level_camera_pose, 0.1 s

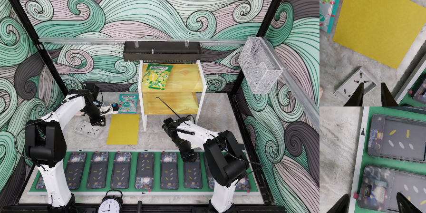R 159 818 396, 42 91 5, 16 -2 -99, 76. L -294 771 544, 15 98 14, 40 7 -91, 26. Camera 887, 0 76 65, 100 -1 0
R540705349542591505516498401076 L427693386515598514540507409026

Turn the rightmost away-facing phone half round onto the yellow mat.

R540706347543590502516494401077 L408696390506600502541499409020
